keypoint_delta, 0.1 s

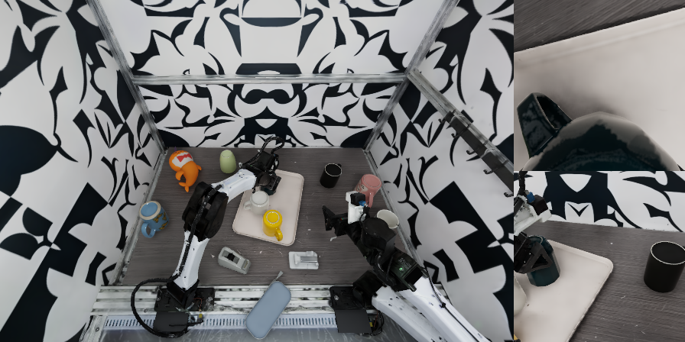R 276 642 363, -23 29 93, 97 0 24, 94. L 61 809 597, 29 81 51, 86 1 -51, 79. Camera 885, 1 78 63, 100 -1 0

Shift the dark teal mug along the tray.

L501482500467496524538497482
